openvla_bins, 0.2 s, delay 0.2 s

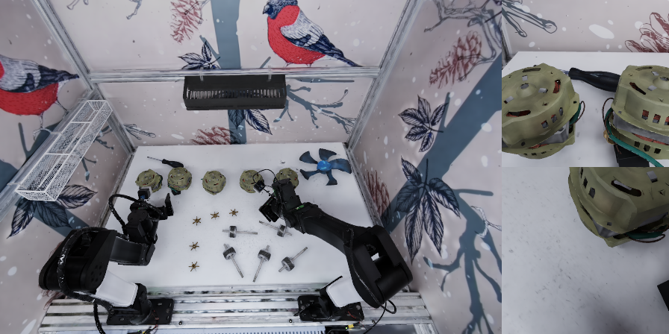R 67 137 892, -34 -1 94, 68 -69 24, 67. L -370 119 894, -14 -63 77, 99 -9 11, 93. Camera 880, -1 -64 -77

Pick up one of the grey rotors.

108 137 123 113 122 103 181 128 128 128 128 128 128 255
